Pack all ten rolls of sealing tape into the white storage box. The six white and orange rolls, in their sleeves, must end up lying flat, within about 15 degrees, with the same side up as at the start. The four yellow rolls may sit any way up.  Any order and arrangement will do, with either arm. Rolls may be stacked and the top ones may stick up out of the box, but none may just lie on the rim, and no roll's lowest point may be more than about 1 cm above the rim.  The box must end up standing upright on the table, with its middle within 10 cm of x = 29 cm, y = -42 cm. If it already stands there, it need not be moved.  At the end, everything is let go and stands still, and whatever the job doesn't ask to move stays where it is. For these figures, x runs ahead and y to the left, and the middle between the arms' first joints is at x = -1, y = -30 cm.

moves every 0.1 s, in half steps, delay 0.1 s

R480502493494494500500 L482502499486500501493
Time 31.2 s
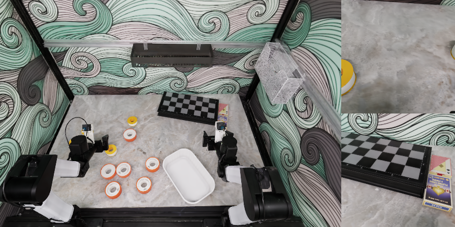C550 R553692383493527596600495508093 L407705384503542591600493500092

R461504486490488499500 L466504500472500501493
R437504477484482499500 L448500501460498502500
R421500474480478497500 L444492501456500502500
R414500472478476497500 L450502493448504503500
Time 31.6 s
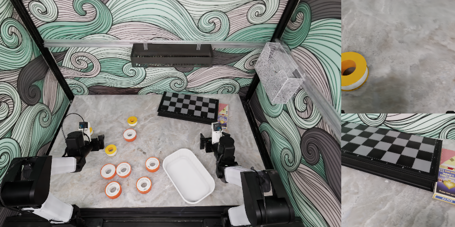C550 R547694380488533593599496515093 L401706385500553585600494504086

R415502474476476495500 L453518480440506501500
R416506472474478495500 L453524474438506501500
R418508472474478493500 L452530470436506499500
R420506470474480493500 L454538466434504499500
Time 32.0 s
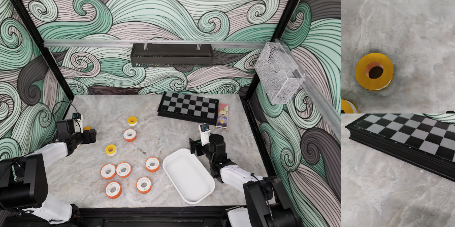C550 R530695375473546584595496532093 L390703387498573569600497507086

R422504470476480493500 L454536464434504497500
R422502470476480491500 L454528464434504497500
R422502470476480491500 L450522465436504497500
R422506470475480489500 L450518461436502497500
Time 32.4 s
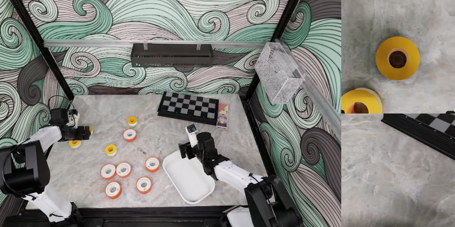C550 R517695370465557574589497545092 L382706387499589546600498507086

R422516470473480487500 L450518457436502499500
R422522468473480485500 L454518454438502499500
R422520468475480485500 L459516452442502499500
R424516468475480485500 L476512453456502498500
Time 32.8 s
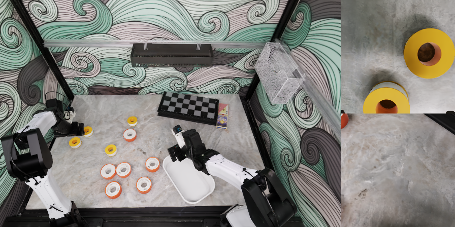C550 R505698366460566563583497556092 L374708388499597526600499508086

R424516468477480485500 L490506454470502498500
R424516468477480483500 L500502460480502497500
R422518466477478483500 L499498472486502497500
R422518464477478481500 L497498482490500499500
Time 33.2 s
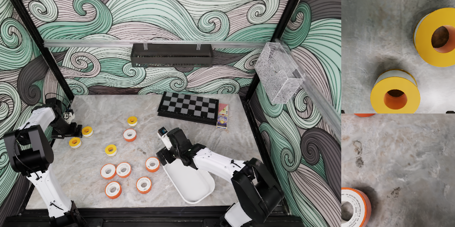C550 R492700362458576550575498566092 L373709384500599514600499507086

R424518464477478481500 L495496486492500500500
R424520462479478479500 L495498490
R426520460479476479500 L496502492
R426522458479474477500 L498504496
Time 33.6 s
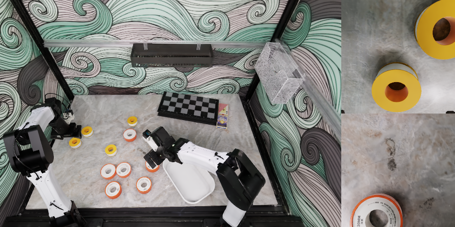C550 R478702358460583538566498575092 L372708383500599511600500507086

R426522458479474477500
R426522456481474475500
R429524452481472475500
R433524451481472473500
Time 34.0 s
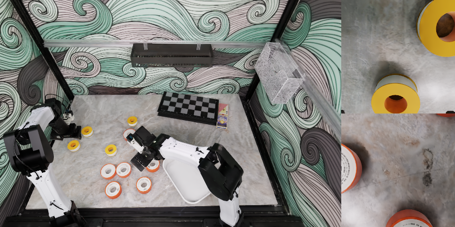C550 R464705354464589527557498582092 L372709382500600510600500507086

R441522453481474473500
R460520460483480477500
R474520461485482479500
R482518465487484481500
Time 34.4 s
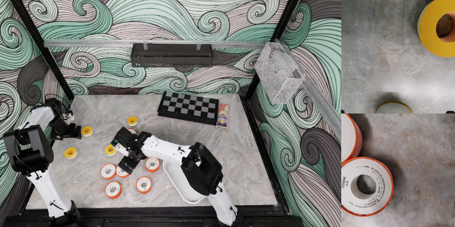C550 R453707349471594517546498589092 L372709382500600510600500507086

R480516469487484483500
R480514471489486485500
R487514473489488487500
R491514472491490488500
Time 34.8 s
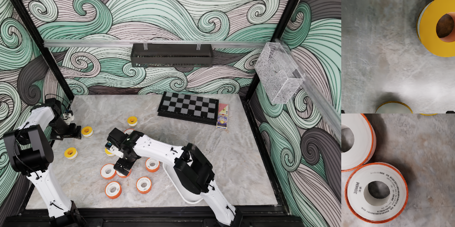C550 R448708348475596513541498591092 L372709382500600510600500507086

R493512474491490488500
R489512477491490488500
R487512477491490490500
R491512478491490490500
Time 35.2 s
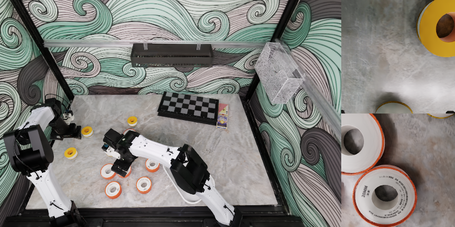C550 R446708347477597511539498592092 L372709382500600510600500507086

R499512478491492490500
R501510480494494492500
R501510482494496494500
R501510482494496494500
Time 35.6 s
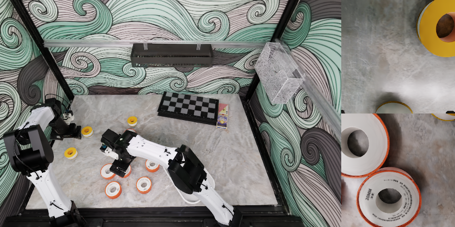C550 R445709346479597510538499593092 L372709382500600510600500507086

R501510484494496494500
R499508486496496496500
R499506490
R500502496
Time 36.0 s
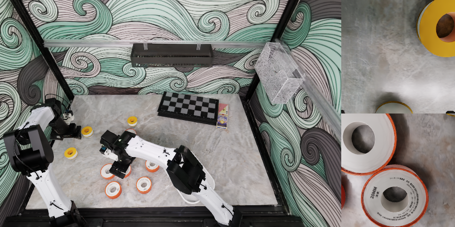C550 R445710344481598508536500593092 L372709382500600510600500507086

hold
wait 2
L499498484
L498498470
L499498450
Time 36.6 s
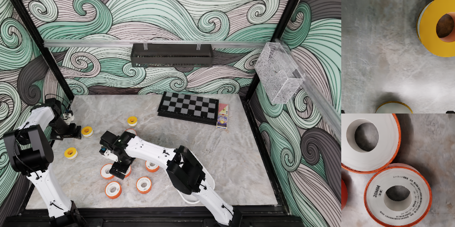C550 R445710344481598507536500593092 L372710382500600510600500507086

L497490440
L493480450
L492478460506500502500
L494484468506502502500
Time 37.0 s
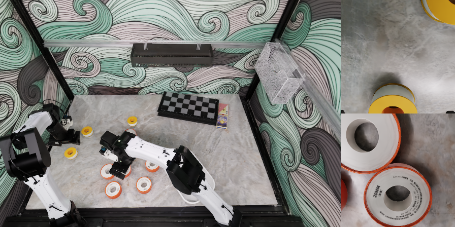C550 R445710344481598507536500593092 L372710374500600508600499507086

L496490468
L496492470
L497490476
L497490478
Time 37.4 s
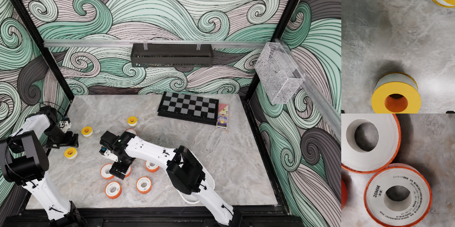C550 R445710344481598507536500593092 L372709370500600508600500507086

L499490476
L499490472
L499490476
L499490482
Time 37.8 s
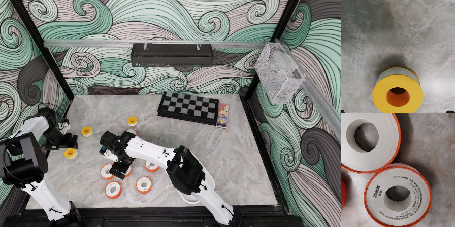C550 R445710344481598507536500593092 L371709368500600509600500507086

L499490488
L501492488
L501492488
L500492492
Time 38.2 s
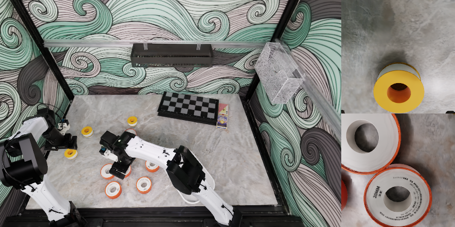C550 R445710344481598507536500593092 L371709367499600509600500507086

L500494496
hold
hold
hold
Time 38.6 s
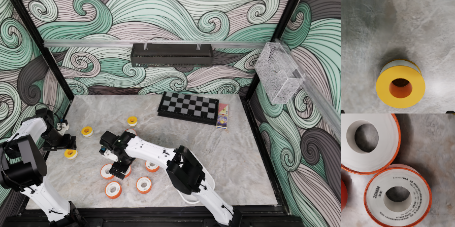C550 R445710344481598507536500593092 L371708366499599510600500507086

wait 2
R492518502 L504522502
R482536507500500502500 L506544502
R478554507 L506562506
R480562505 L503568512
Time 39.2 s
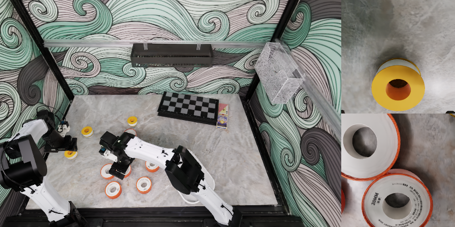C550 R444714345481598507536500593092 L372712364500600509600500507086

R486550503 L499562518
R490538501 L499558518
R496524496 L501540514
R500518494 L503528512
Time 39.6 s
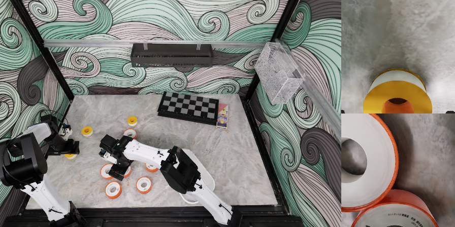C550 R441720346479597508536500593092 L371718365499599510600500506086

R504514492 L502520508
R506514492 L504520504
R507514490 L506520500
R507514490 L506522500494500498500
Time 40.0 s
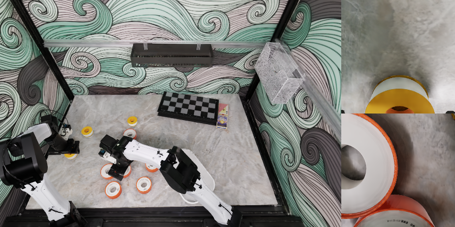C550 R441720347478597509536500593092 L371718367499599512600501507086

R508514492498500496466 L504518500494498498460
R504508494498500498466 L504512500496498498460
R500502494500500500481 L502502502500498500478
R500502496500500500491 L502500502500500500488
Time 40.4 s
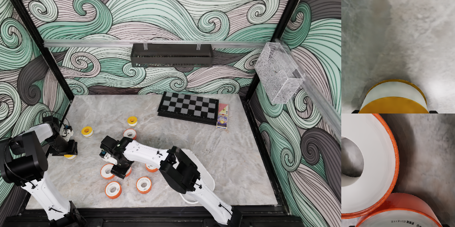C550 R442721346480598508536500593067 L371721366500600510600500507057

R500502496500500500492 L500500502500500500488
R500502496500500500492 L500500502500500500488
R500484496 L500484502
R500468496 L500468502
R508438492 L500440502
R515410489 L496416502
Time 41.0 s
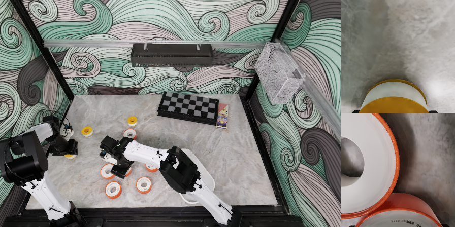C550 R442721345481598507535500594067 L372719367500600509600499507057

R525382487 L496394498
R533356488504502506490 L500378494
R536344490505502510490 L501380490
R534352490507502510490 L503392486
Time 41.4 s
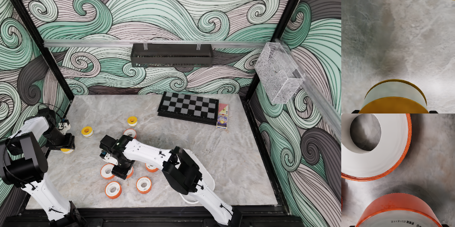C550 R446714342484599505535501594067 L371708369500600510600500507057

R526394495504502508490 L505428482
R518430499 L505454480
R512452503 L505470482
R508454506502502506490 L501472488
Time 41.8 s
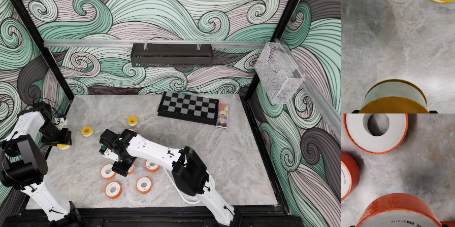C550 R449703341482598506535500594066 L371700368500600509600499507057

R504454506502502506490 L500470494
R504454506504502506490 L498470496
R502454508504502508490 L498472498506500502490
R498460508504502508490 L496478500
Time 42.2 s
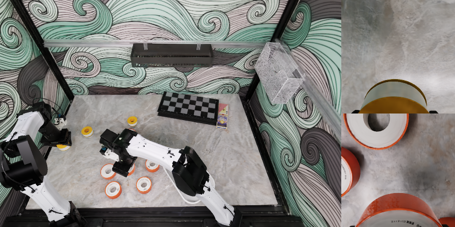C550 R449702340483598506535501594066 L372699367500600508600499507057

R498470508504502506490 L498490502
R496488504
R500504502
R502510502
